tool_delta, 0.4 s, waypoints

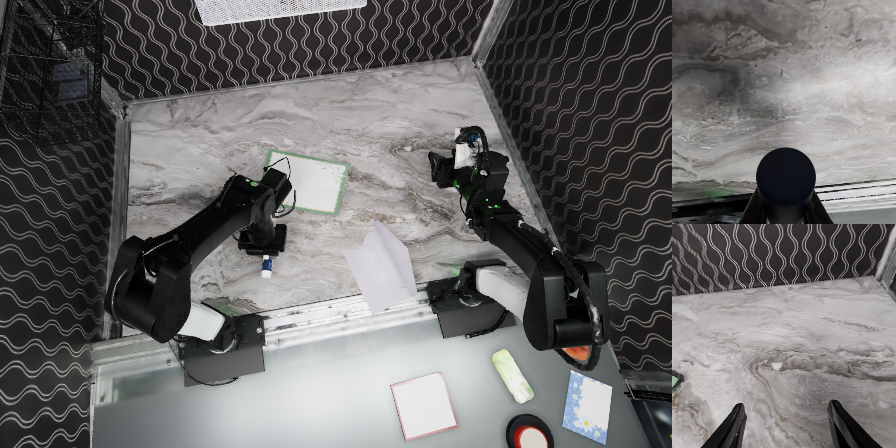R 271 764 493, -26 39 88, 97 11 23, 61. L -164 826 254, -1 99 -17, 100 1 -4, 24. Camera 889, 0 93 37, 100 0 0

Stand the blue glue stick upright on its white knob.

R421430421527426501499 L578428429526548475489
